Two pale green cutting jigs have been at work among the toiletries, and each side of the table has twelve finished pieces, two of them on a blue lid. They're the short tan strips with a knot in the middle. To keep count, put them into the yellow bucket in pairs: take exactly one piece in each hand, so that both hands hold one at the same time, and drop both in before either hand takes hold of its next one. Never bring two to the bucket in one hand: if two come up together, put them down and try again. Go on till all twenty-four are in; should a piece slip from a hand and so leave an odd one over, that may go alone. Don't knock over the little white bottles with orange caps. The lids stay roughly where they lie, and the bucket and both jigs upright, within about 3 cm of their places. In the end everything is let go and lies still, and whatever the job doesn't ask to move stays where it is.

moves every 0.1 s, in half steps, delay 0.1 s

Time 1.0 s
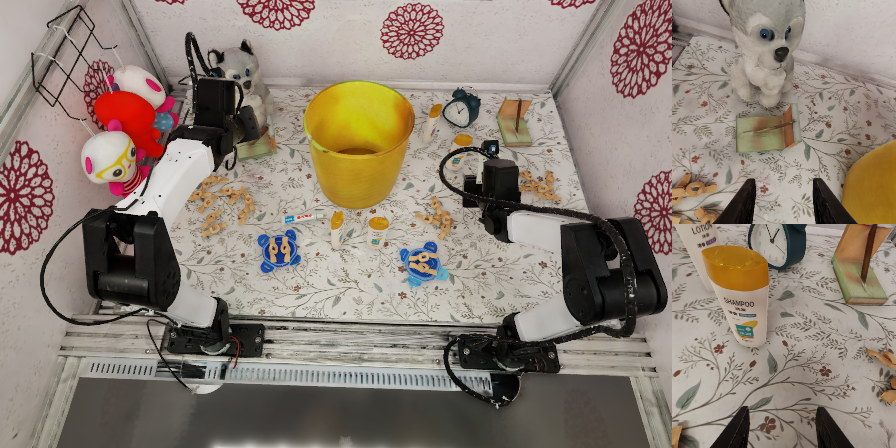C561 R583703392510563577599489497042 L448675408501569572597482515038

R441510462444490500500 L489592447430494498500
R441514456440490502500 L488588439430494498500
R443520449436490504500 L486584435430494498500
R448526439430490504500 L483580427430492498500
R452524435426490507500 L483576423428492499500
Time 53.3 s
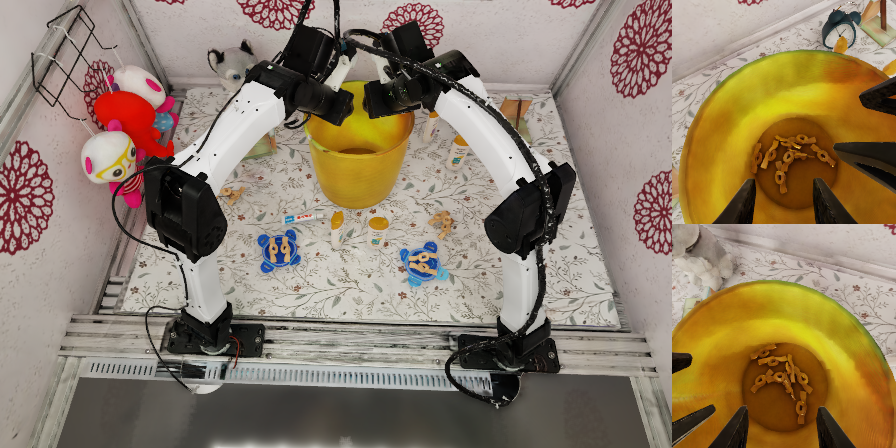C561 R520660410470577556594513533043 L503660409541573554581497442038

R500504500
R500504500
R511488485496504502500 L480480493504502502500
R524470470496508506500 L459460491508504505500
R548448441493518512500 L414440477517508513500
R569428416491528519500 L372416468523512521500
R580438395483540521500 L341432454522516529500
R585462388475546524500 L336462446514522535500
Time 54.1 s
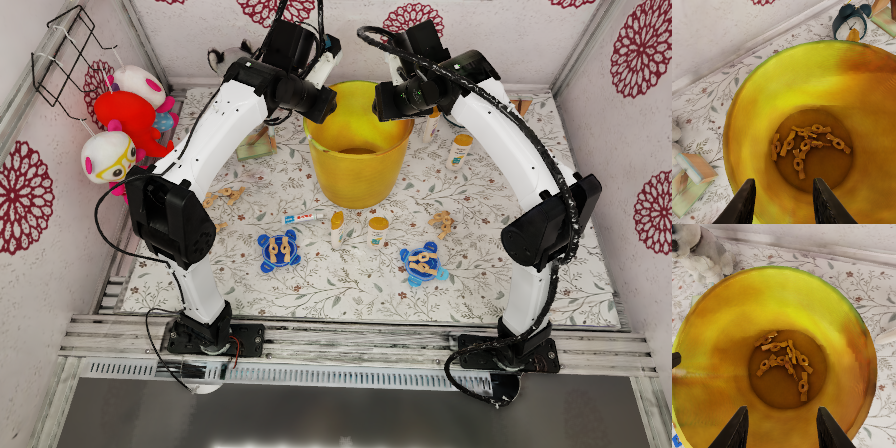C561 R527650397470577556595520524043 L487651407536572560580509441038

R583520391461554520500 L350526435499528542500
R582564395451558517500 L364570434487530545500
R568600402447560513500 L377598428477532544500
R560612408446560509500 L387604425474534540500
R549618415450560507500 L395602422472534536500
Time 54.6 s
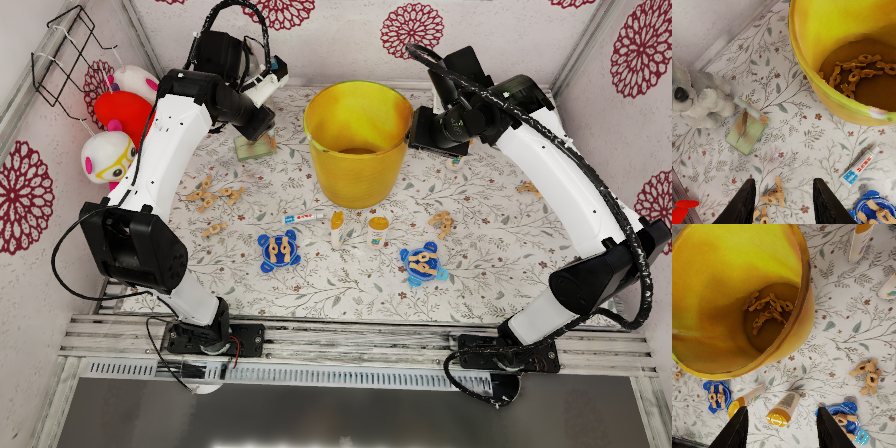C561 R542661373479589541594530482043 L455665395520586547567523430038

R541616421452560505500 L401602420472534534500
R536620428454558501500 L409606418468534530500
R528622430456556497500 L413610415466532528500
R522624431458554495500 L414610413464532528500
R520624433459552493500 L416612411460532527500
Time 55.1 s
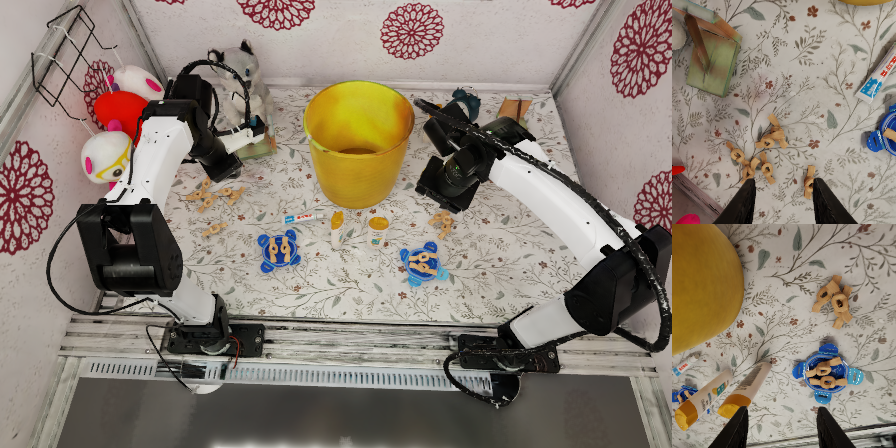C561 R549683358491598519583518448043 L439686382510596526553517417038

R516616441465550490500 L423606415459530523500
R513608447467546488500 L429604416459526521500
R508586463473536490500 L448580433467522514500
R506568474479528491500 L463556450477518509500
R505540486488518493500 L478526473486512505500
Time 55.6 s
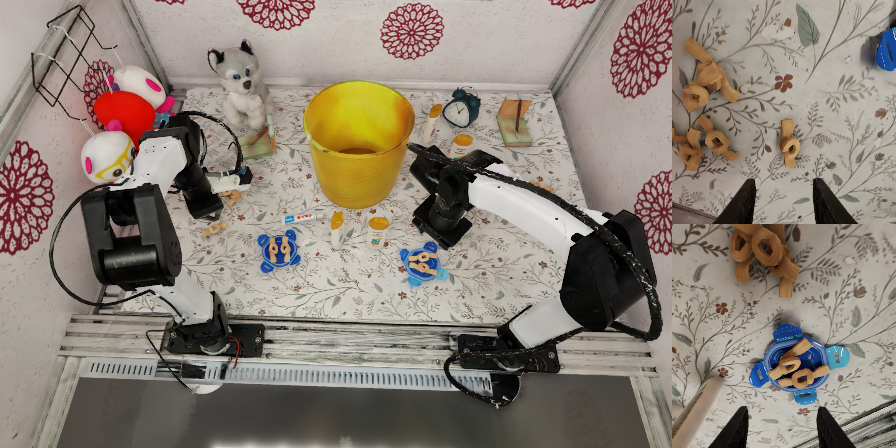C561 R551701349498600502569503427043 L427704369501600503541502409038

R505524490490510495500 L487512481492508502500
R505518492492506495500 L493508484494506500500
R507518490492504495500 L497506482494504498500
R509518489490504493500 L497506482492502499500
R509518487490502493500 L497506480492500499500
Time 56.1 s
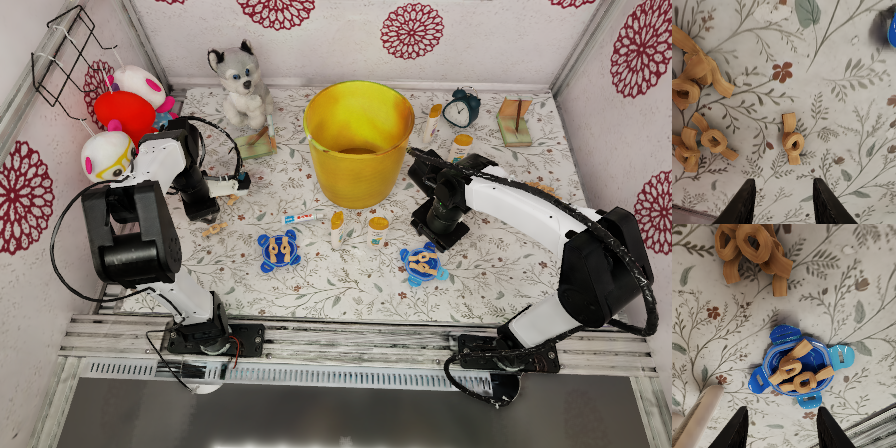C561 R551703349498600502566503425043 L425705370499600503538503407038

R509514489492502493500 L499506482492500499500
R507508490494502494500 L501506482492500499500
R507504492 L501502486494500498500
R506502494 L501502492
R504502496 L502500496
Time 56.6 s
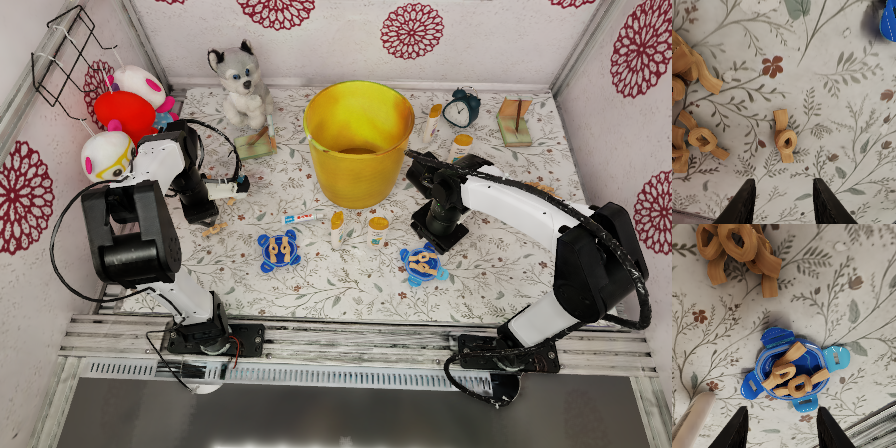C561 R551704348500600499565499424043 L425706367500600500538500407038

hold
hold
hold
hold
R498524502502498502500 L500522502
R494550502 L498546502
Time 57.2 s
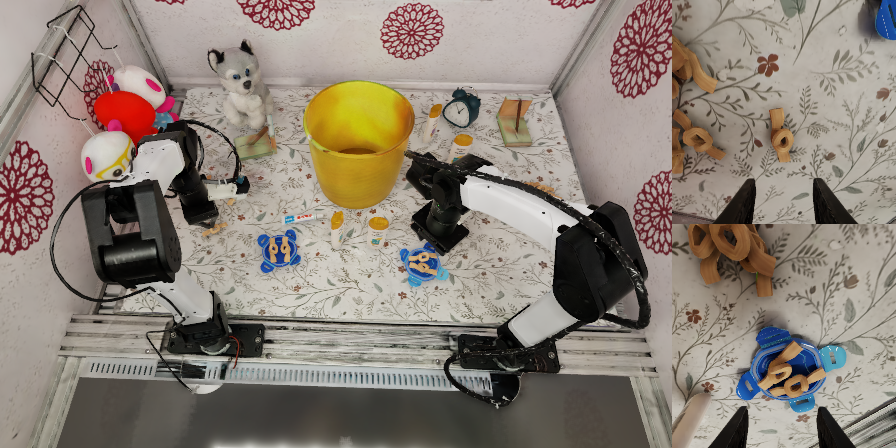C561 R552705347501600498565498424043 L425706367500600499538499407038

R492560504 L498558504
R487554513506498506500 L497554512
R485538521510500507500 L495540522510500501500
R485532521510500507500 L496532524512500503500
R485528519508500507500 L495528522510500503500
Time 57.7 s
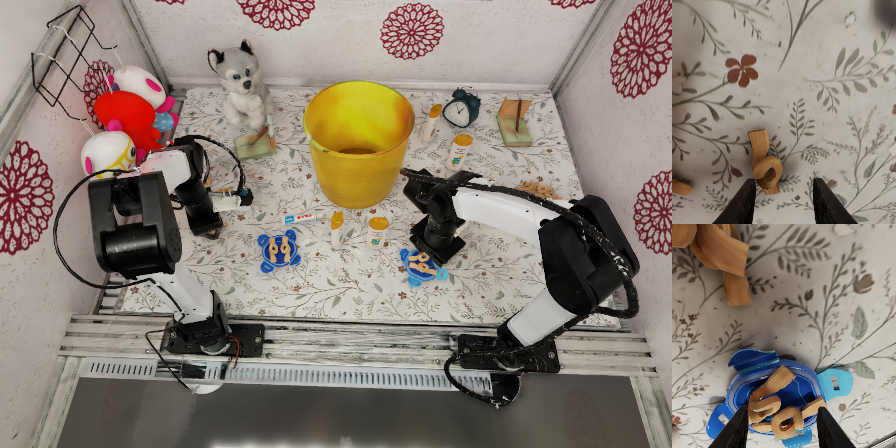C561 R552716345502600496565496425043 L425717365500600496538496407038

R487526517508500505500 L495528520510500501500
R489516515506500506500 L495518518508500501500
R489506515506500506500 L497510516508500501500
R491500515506500504500 L497502516508500501500
R491500513504500504500 L497502514506500502500
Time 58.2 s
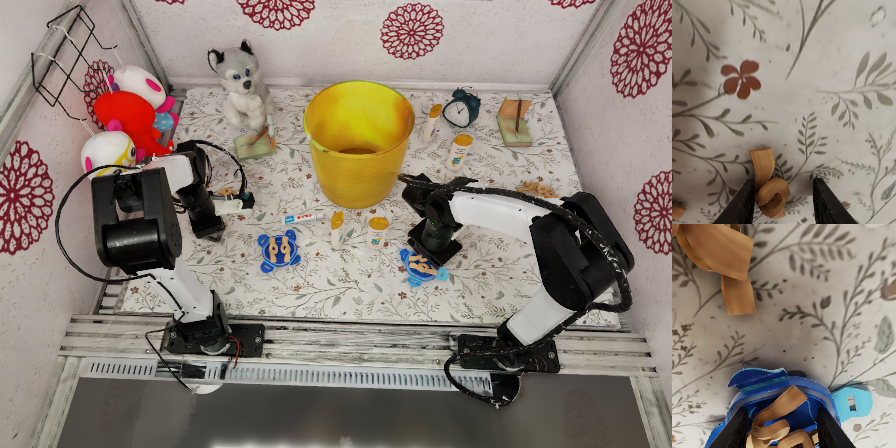C561 R552719346501600497566498425043 L425720365500600497538497407038

R493500510 L497502512506500502500
R493500510 L497502512506500502500
R493500510504500504469 L497502514506500502473
R495500508504500502469 L497502512506500502473
R498500504502500502483 L497502510504500502485
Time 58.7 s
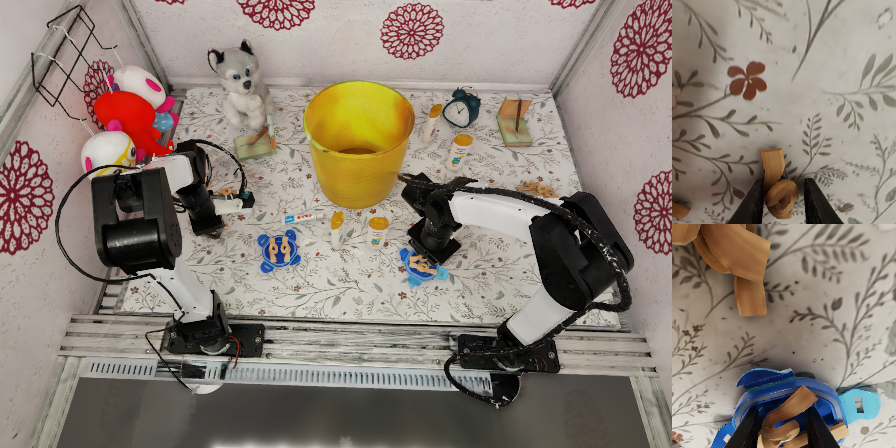C561 R551719347500600499566500425022 L425720366500600498538498407019

R498498502500500500491 L497502508504500502493
R500498500500500500491 L498500506504500502493
R500498500500500500491 L498500504502500502493
R500480500 L498482506
R500460500 L498462504
R500424500 L498426506
R500394500 L499390508
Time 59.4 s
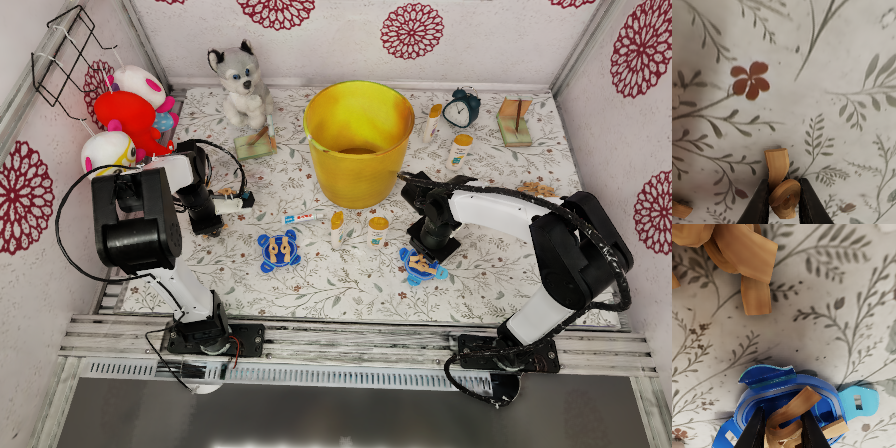C561 R551716348500600499566499425022 L425718367500600498538498407019

R504380496 L500372506
R509384487 L501374492
R515424479494500496490 L505416478494500498490
R517460477492500497490 L506452472490500497490
R517482479494500496490 L506474474492500497490
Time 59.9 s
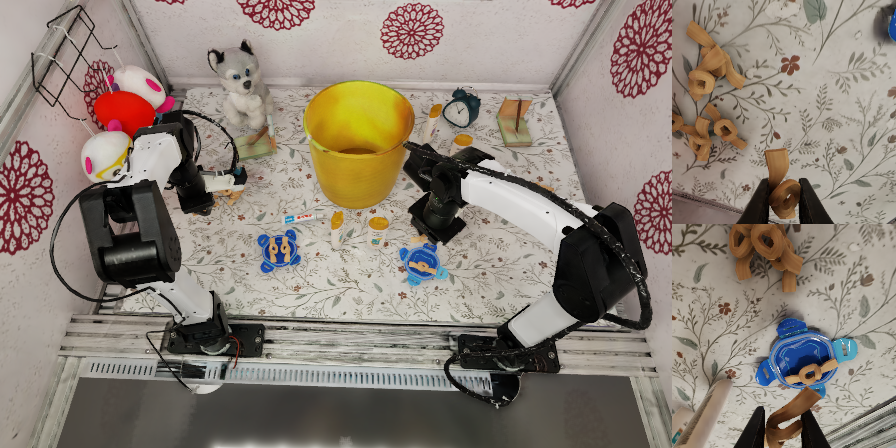C561 R549699349499600500566501425022 L424701369499600501538502407019

R513486485 L507478482
R507486492 L505478490
R506486494 L504478494
R504486496 L504480496
R502490498 L502484500
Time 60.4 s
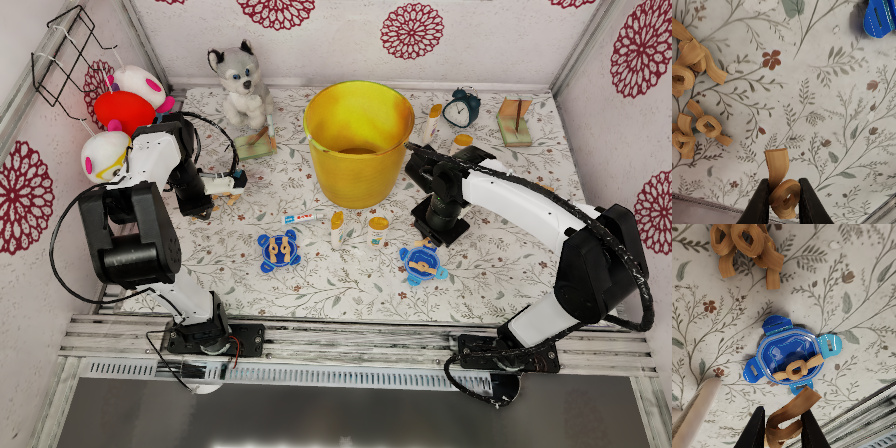C561 R551698347500600499566499425022 L424699367499600500538500407019

R500494500 L504490500
L502498502
hold
hold
hold
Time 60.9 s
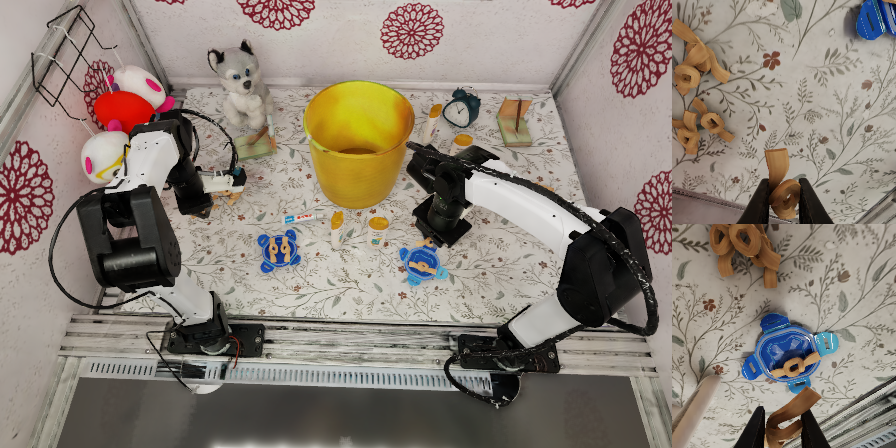C561 R551698347500600499566500425022 L425698367500600500538500407019

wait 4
R497478514508494505490 L515482517508494498490
R494456526517490509490 L530462532516490495490
R489418549531480514490 L560426556529482488490
R486392565541474517490 L584402567539476482490
R483380573547466517490 L599384570545468475490
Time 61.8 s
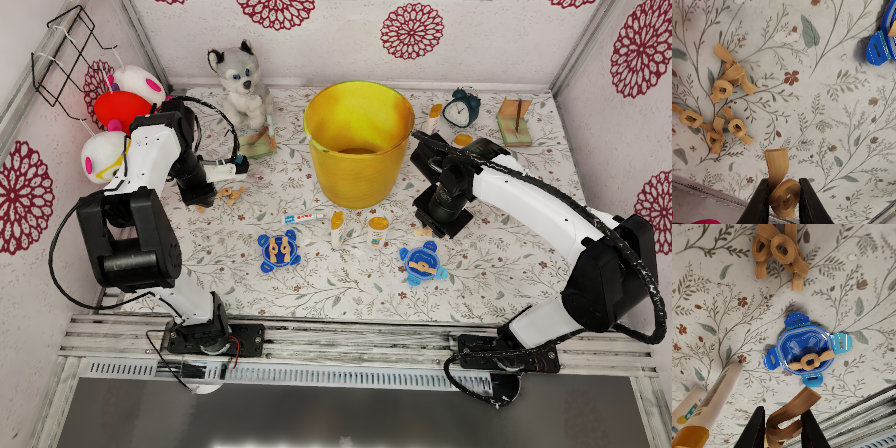C561 R548687354491599512571515431022 L431690375503599513542510410019

R481380577551464515490 L603380570544464469490
R475386580553460509490 L604384568540462463490
R469388584555458507490 L607386569538460462490
R458388595558456504490 L611386569535460458490
R452390605562454502490 L615384573537460454490
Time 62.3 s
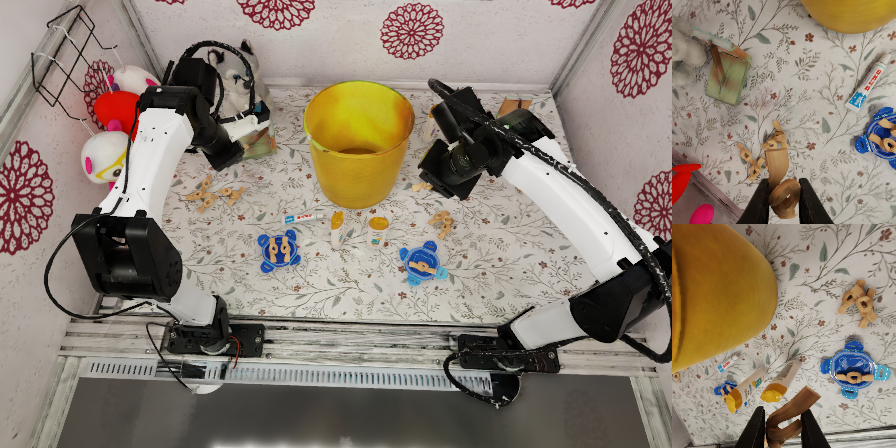C561 R543662367476589540581541459022 L451666387516590540560523424019

R443406612562452494490 L619388575533460450490
R435422618559450488490 L623394576529458448490
R429446619557448480490 L633410578523458444490
R427462617557448474490 L639424577518454441490
R427496609552446465490 L643468573506450443490
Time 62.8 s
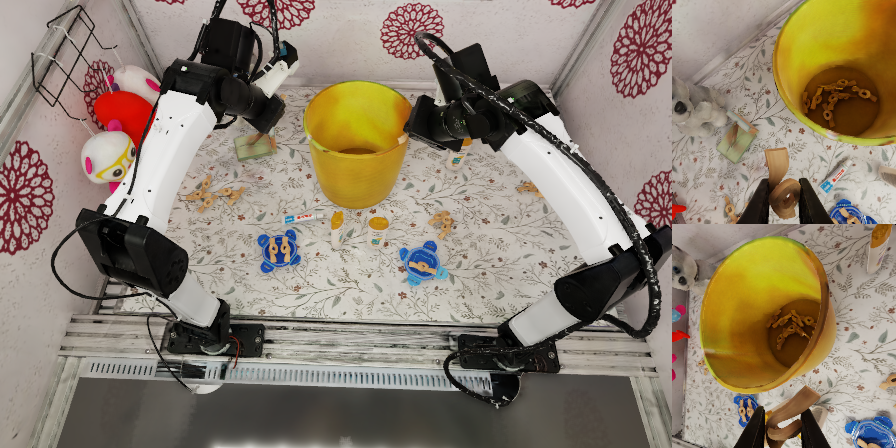C561 R533648386466574558591542499022 L476647397532575558579513440019

R429520607548446459490 L647502571497448446490
R436548594539448455490 L622548562485452457490
R439564584533450456490 L596576554482454467490
R452552563526460466490 L557566541487462479490
R461538549522470475490 L536546534493470486490
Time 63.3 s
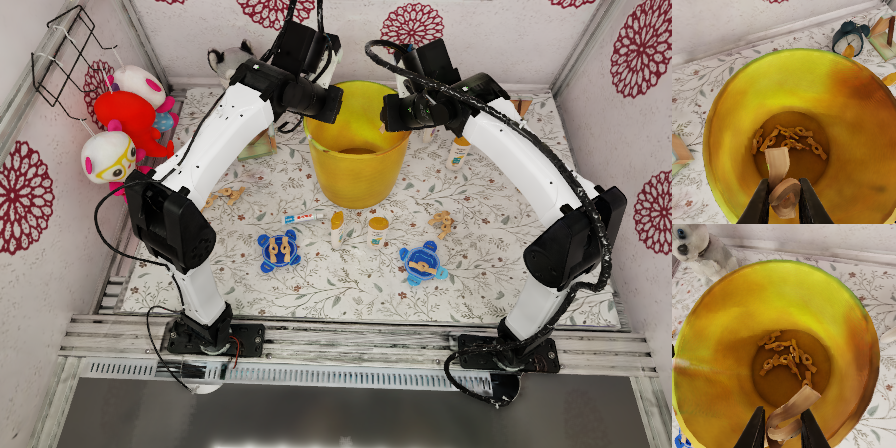C561 R525659400467574558593515533022 L500656404536575556590488459019

R470516536519482487524 L520528525499478492522
R476506530516488493524 L517522521502486496522
R478504525512492497516 L513516519504490498516
R479506523510496499500 L511516517504492498500
R481506521508498501500 L511516517504494500500
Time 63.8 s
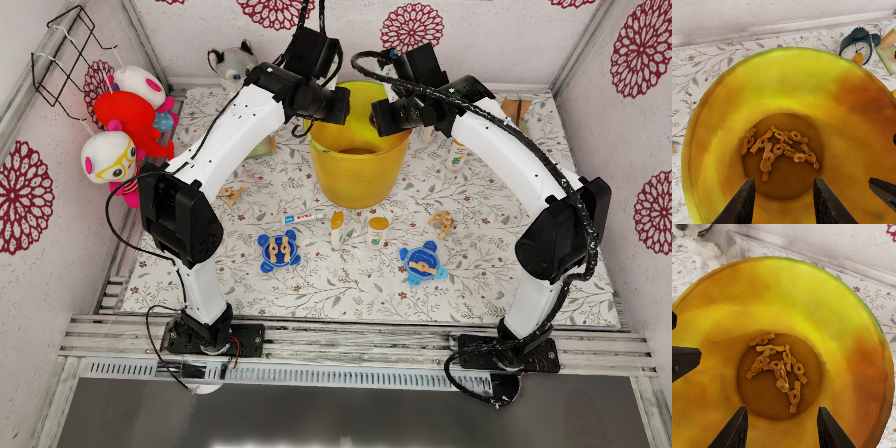C561 R524661402467574559591507542044 L501658405534575557593484466039

R481504521508500501500 L511516517504494500500
R481506519506500502500 L511516515504496502500
R483506517 L511516515504496502500
R489502513 L509516513
R495496508 L504510508
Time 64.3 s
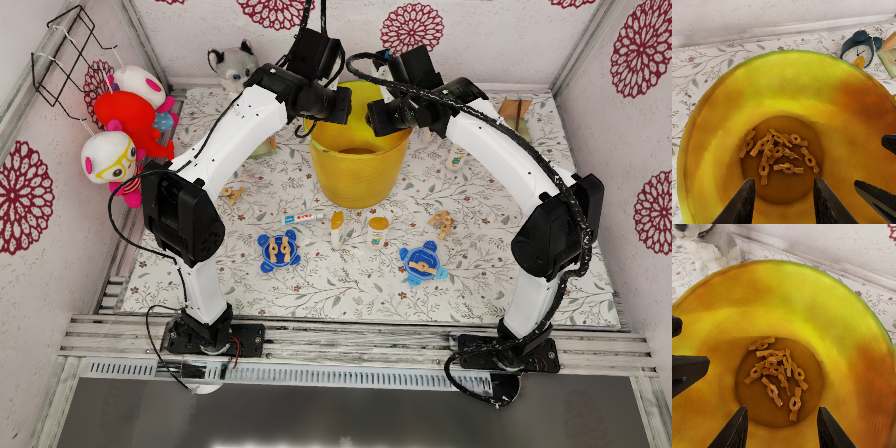C561 R521663404467573560590506542044 L502660407533574558593484467039

R498490504 L502504506
R500492502 L500498502
hold
hold
hold
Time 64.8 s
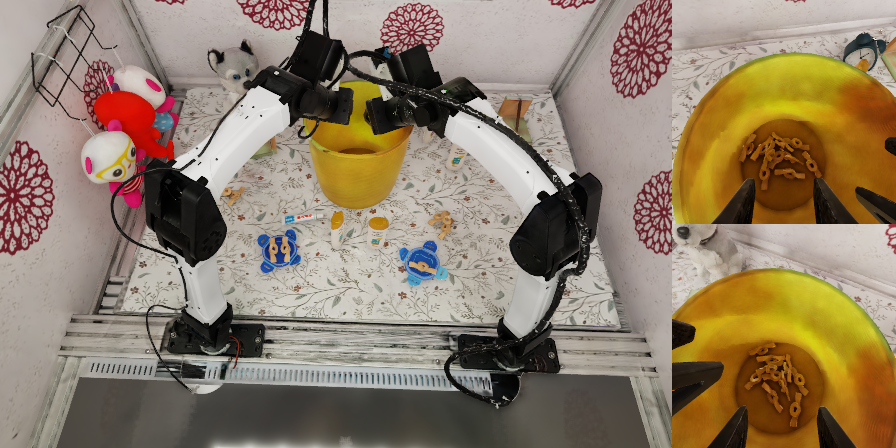C561 R521662404467572561590506542044 L502660408533574559593485468039

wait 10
R513478483506492496500 L482476503502492494500
R524456468510484493500 L466452506503484490500
R546432429517466481500 L421426515501466478500
R561412394524450470500 L377400522498450466500
R568442373521438459500 L341420518488434463500
R564482368517432449500 L332454505478430461500
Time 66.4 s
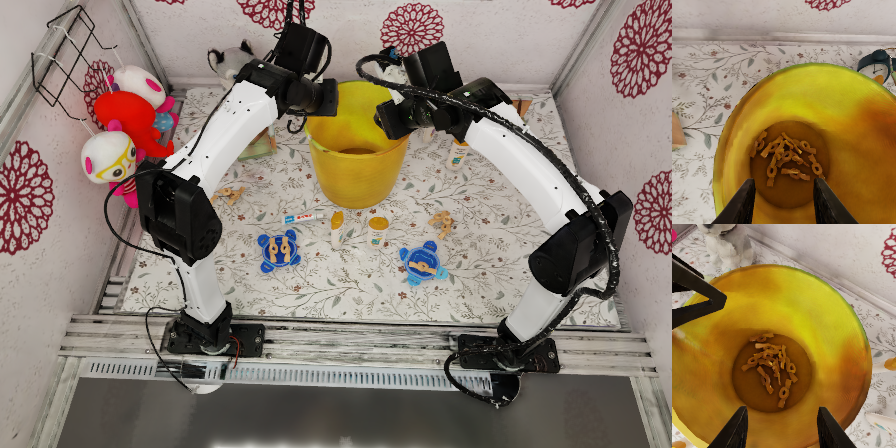C561 R528649392463569562581491558044 L487655412526573563596475489039

R552550370502428440500 L349518483462434466500
R544598373492428432500 L362568473452436471500
R540628377482428433500 L375606460442440478500
R536638375478428435500 L383618453441440482500
R537640379474430441500 L391622451443442486500
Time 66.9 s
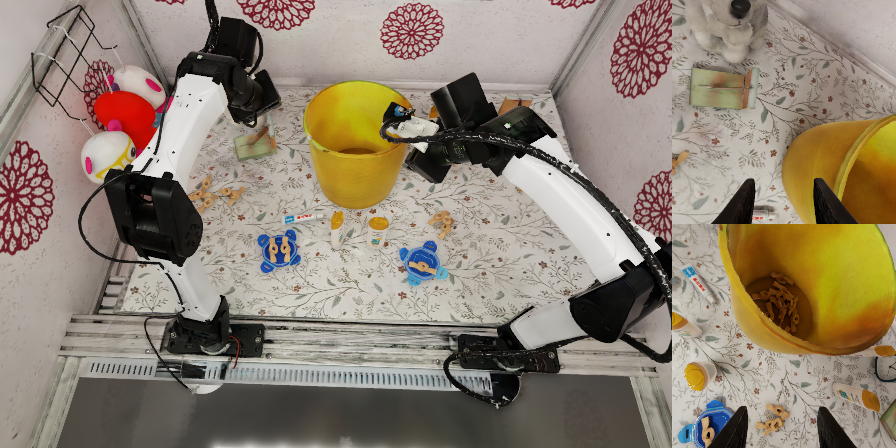C561 R538663369469584545543470585044 L458666409513586550585465538039

R539642385473434446500 L395636448441442490500
R543644393467438448500 L400644440437442494500
R546646399465442450500 L402642438438442498500
R546636409463448456500 L412630433444446502500
R547634415461454458500 L418618431448450505500
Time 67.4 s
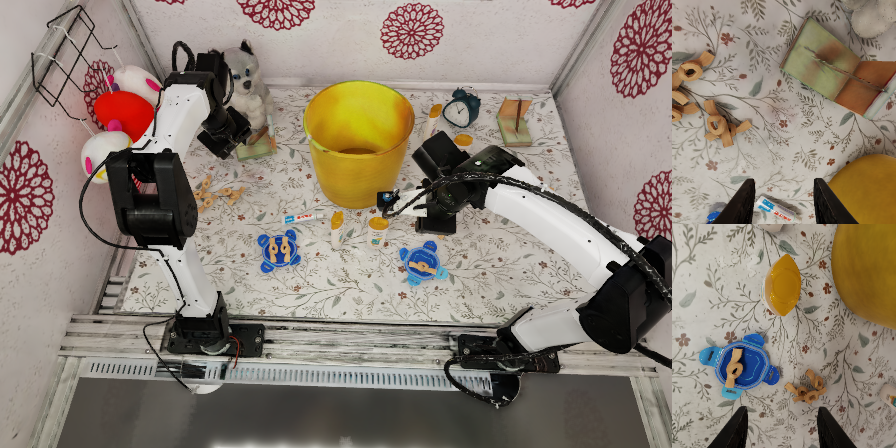C561 R546693349489598515498485599044 L437696399504599515561485578039

R540604435466466468500 L436586442458460507500
R531576450475474478500 L451558455470470506500
R520540469485484487500 L470528470480482505500
R513524477490488493500 L480512475486488505500
R511518479492492495500 L487506481490492505500
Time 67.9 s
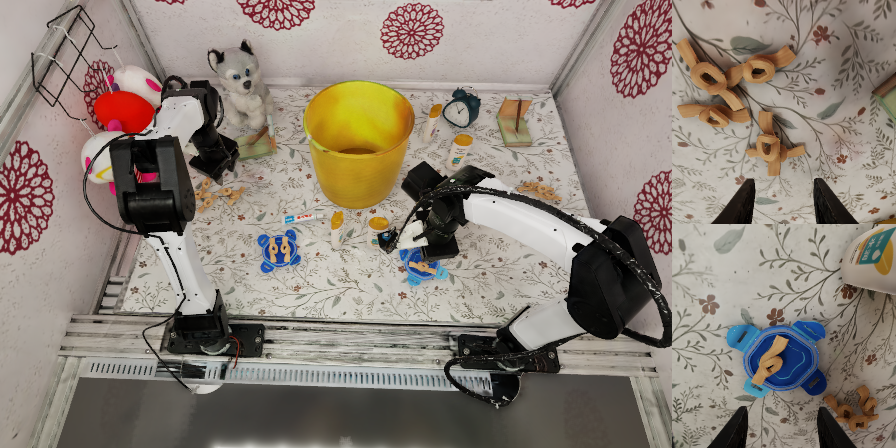C561 R549703344497600505485495599044 L431705395502600504550496586039

R511516479490494495500 L487506481490494503500
R513516477490496495500 L489506481490496503500
R513516477490496493500 L489504481490496503500
R513514477490498495500 L489504483490496503500
R509510481492498495500 L491504487492498502500
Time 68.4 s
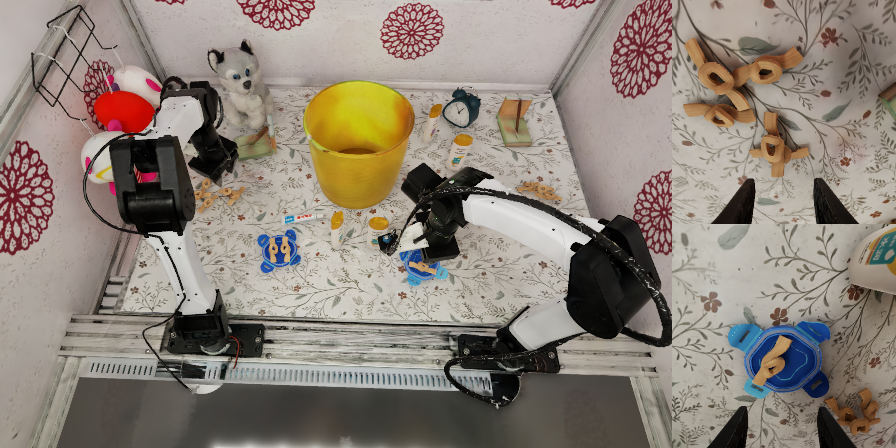C561 R550704343499600503483497599044 L430705394500600501549499587039

R505504488 L496502492
R501502492
R500500496
hold
L500498504
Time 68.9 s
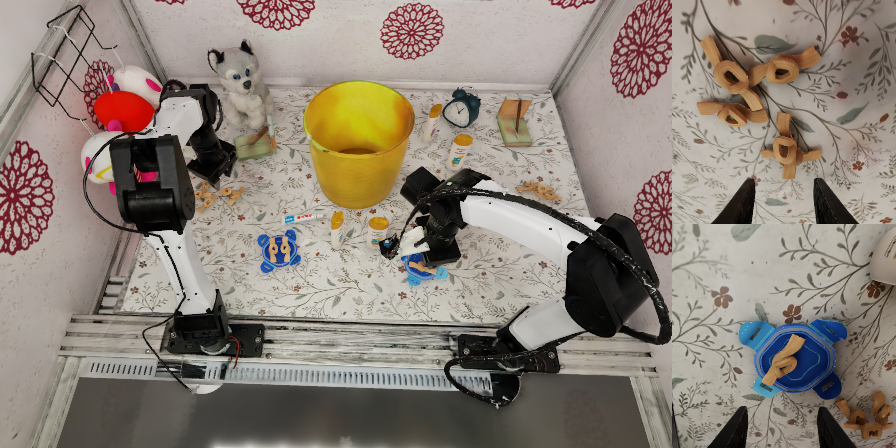C561 R550705341500600500483500598044 L430705392500600499548501588039

L500498504
L500498504
L500498504
L500498504
L500498504
L500498504
L500498504
L500498504
L500498504
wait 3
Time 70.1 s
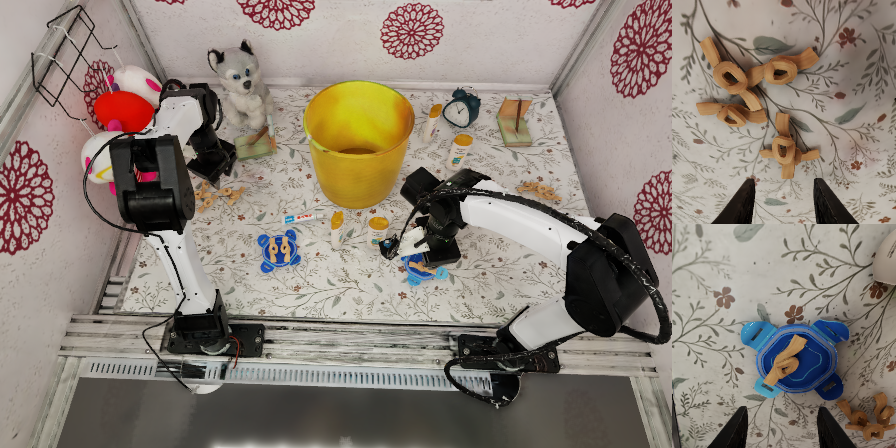C561 R550705341500600500483500598044 L430705393500600499548501588039

R500522502502498500500 L500520500
R500544502500494500500 L502540500
R500558502 L502556498
R500560500 L501564492
R496550504 L502558494
R494542506504498502500 L502548498
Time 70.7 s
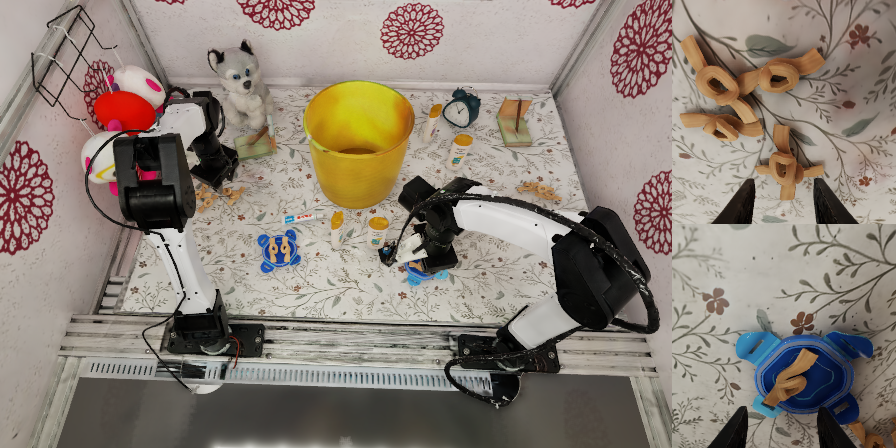C561 R551713340502600498481502598044 L430713393500600499548501587039

R496536506 L500542500
R498534506 L500540498
R500524504 L502530494
R502516502 L501522492
R502510502 L501514490
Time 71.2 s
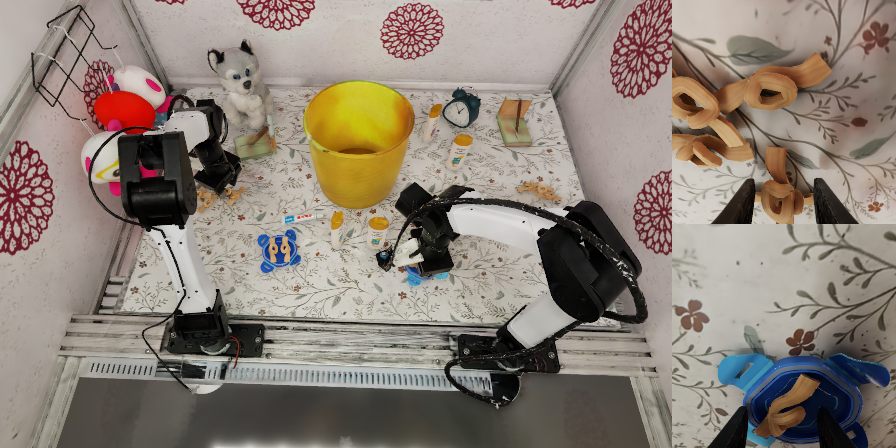C561 R550718341501600499481501598044 L430717394500600501548499588039

R504508500 L501514488
R506508498 L501514486
R506508498 L501512486
R506508498502500500468 L501508490498500500472
R502504500502500500468 L500504496498500500472
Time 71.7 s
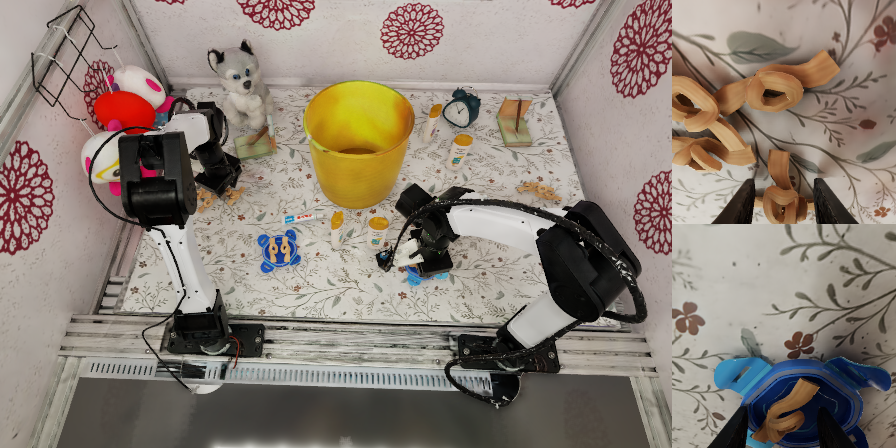C561 R550719341501600499481501598030 L430719393500600499548500588027

R502500502502500500483 L500502498500500500485
R502498502502500500492 L500500500500500500493
R502498502502500500492 L500500500500500500493
R502498502502500500492 L500500500500500500493
R502480502 L500480500
R500460502 L500462500
R500424500 L500426500
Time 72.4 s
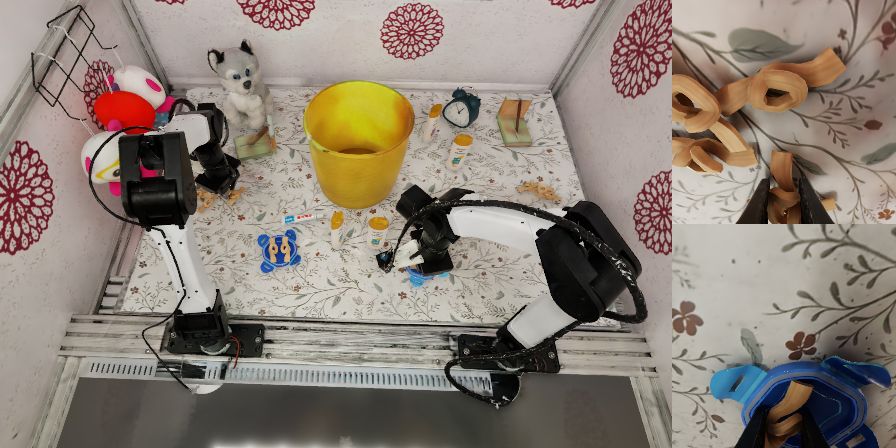C561 R550717341501600500481500598021 L430718392500600498548502587019

R498392502 L500390502
R500382500 L500372502
R507388492 L500366496
R515430483492500495490 L501402488
R517462481492500495490 L503440482
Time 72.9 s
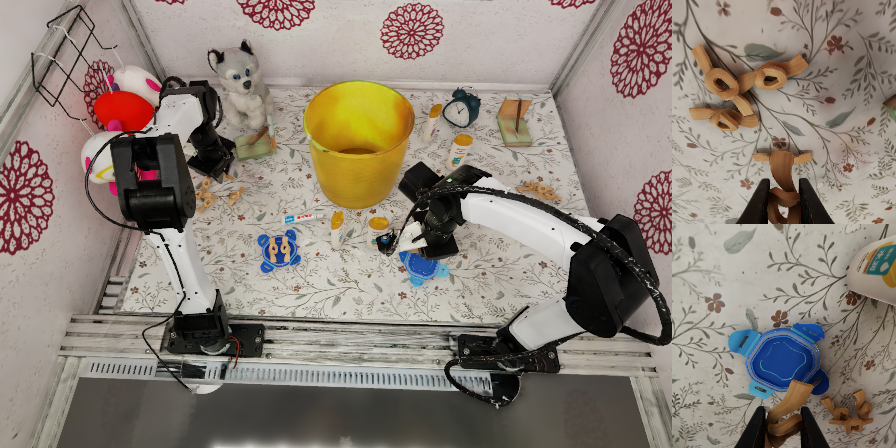C561 R548699343499600503480497598021 L429701395500600501548500588019

R515484483492500495490 L503468480
R509488489 L503474486
R504488496 L502474494
R502488498 L502474496
R500488500 L502474500
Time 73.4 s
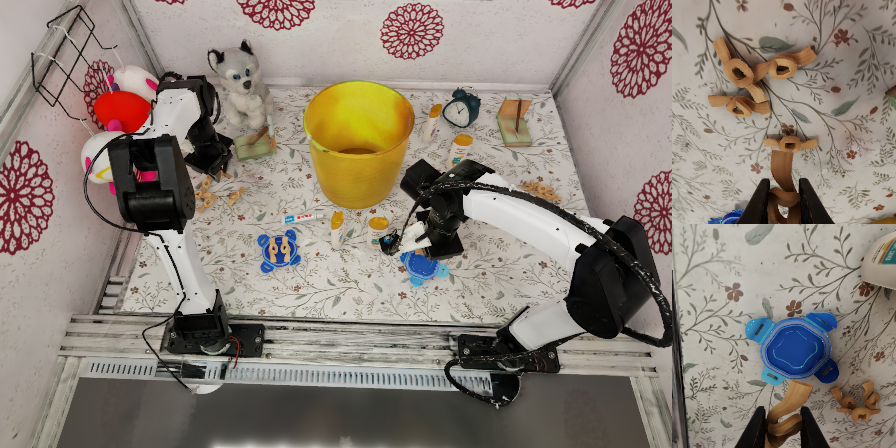C561 R550699341501600500480501598021 L430700392500600497548503587019

R498490502 L502478504
R498494500 L502484506
R498496500 L502496502
L500502500
hold
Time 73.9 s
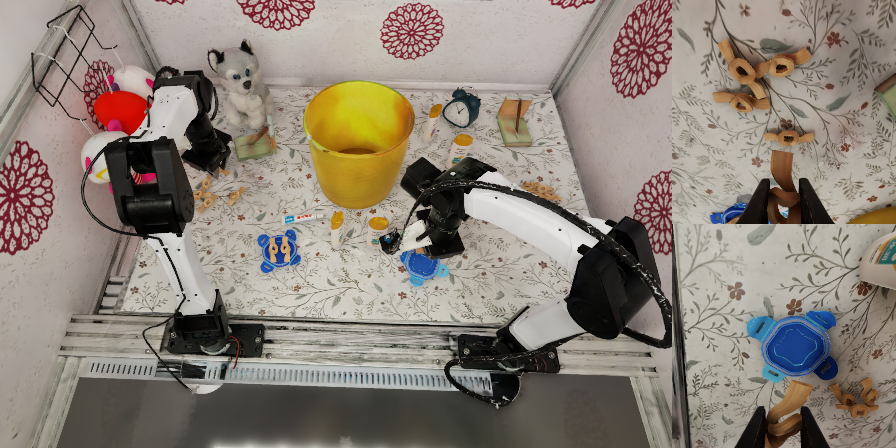C561 R550698341501600500480500598021 L430697393500600500548501588019

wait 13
R497476518510508505490 L517480509508508498490
R494454536519518511490 L533458520516516495490
R486412567533534522490 L560416536532528492490
R486386589542548529490 L585378551548540491490
R482374601544556537490 L600354556556548491490
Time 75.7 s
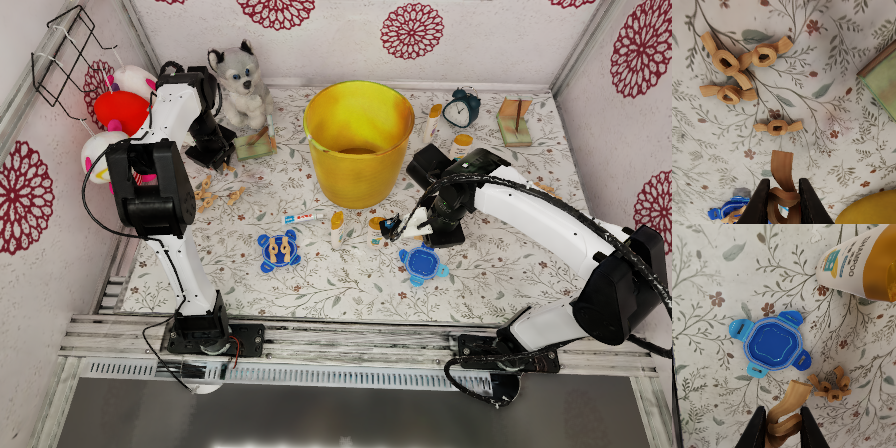C561 R547686349490598514491485598021 L437690396503600509557491582019

R481372605543560541490 L606348553558550492490
R473378608537560546490 L607358549556552494490
R465376614535562552490 L611368545554554497490
R455382621532562558490 L619374541556556500490
R448392628526562564490 L623372540560558504490
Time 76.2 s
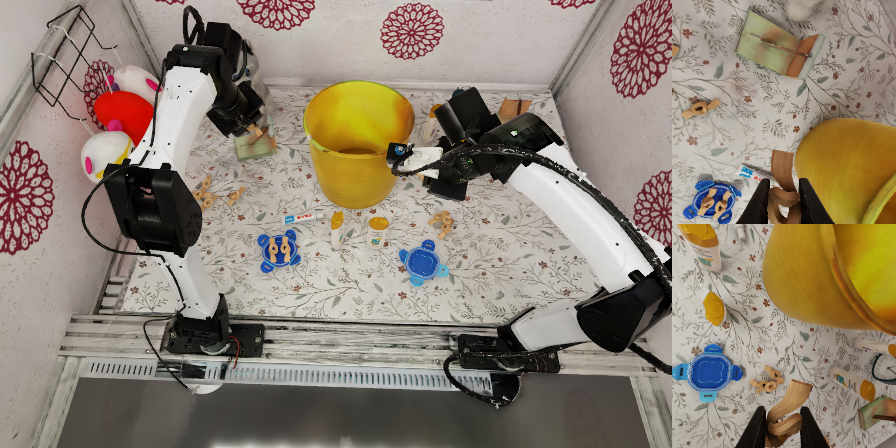C561 R542656370472583548536462585021 L461663403516591539581465547019

R438412634518562569490 L633382538561562510490
R433422640513560573490 L637388538563564516490
R425460645503562574490 L638426535558568524490
R421494649493562575490 L638462533550568533490
R432544629482556561490 L622518534536564538490
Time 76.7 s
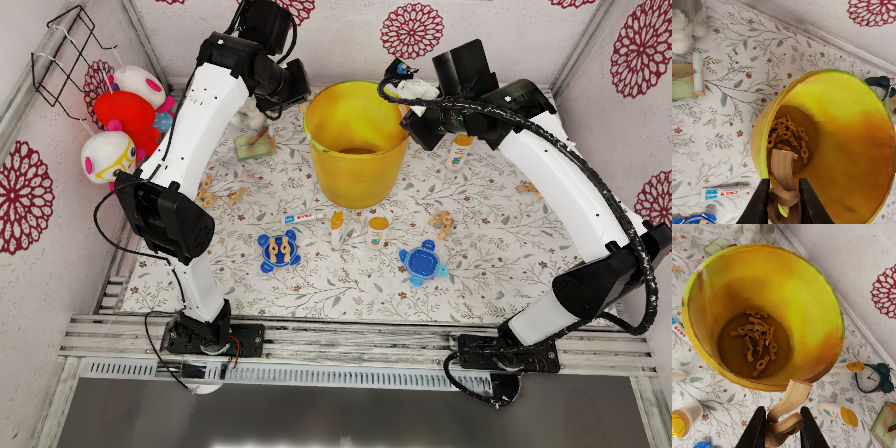C561 R531647391463569562571478567021 L487648404529579554594465501019

R443578610477550550490 L609558537527558540490
R463570578482538535490 L572562536518542533490
R474550558490528525490 L546550531514530525490
R483526541497518518523 L526530528513518515521
R486520533499514512523 L520516527511512509521
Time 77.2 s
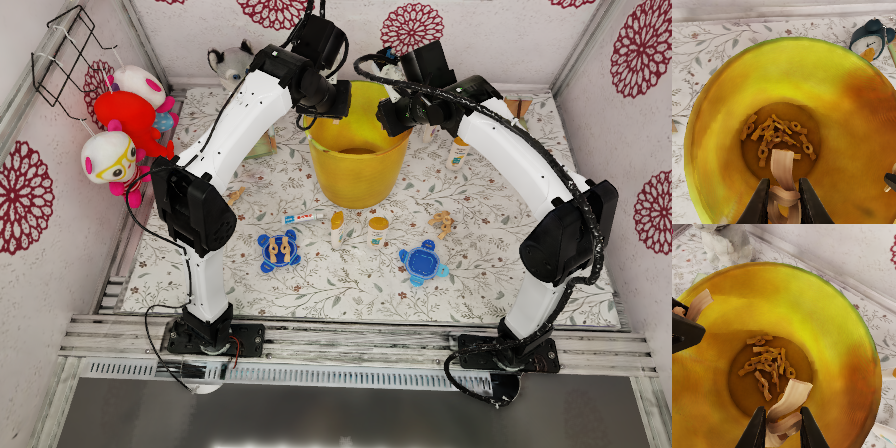C561 R524659402463571560585501552034 L501658405529581551595484472031

R490516529501510510516 L514512525510506505516
R492518527500508506500 L514510525508504501500
R492516525502506506500 L513506523508502501500
R494516524502506504500 L513508521508502501500
R494516524502506504500 L513508521506502500500
